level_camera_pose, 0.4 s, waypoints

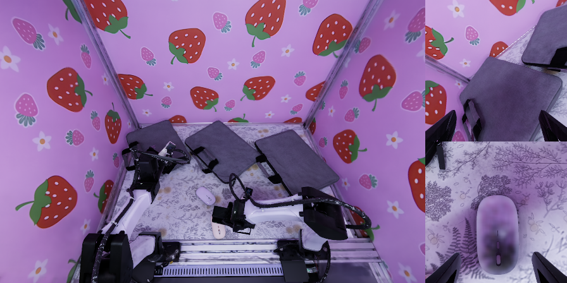R 127 832 272, 19 87 45, 92 -1 -38, 81. L -238 677 493, 0 36 93, 77 60 -23, 92. Camera 879, -1 77 64, 100 1 0
R532708318519587545592499462081 L440669373500536593577560477092

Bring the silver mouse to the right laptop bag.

R532717319519587545593499464081 L440669373500536593577560477094
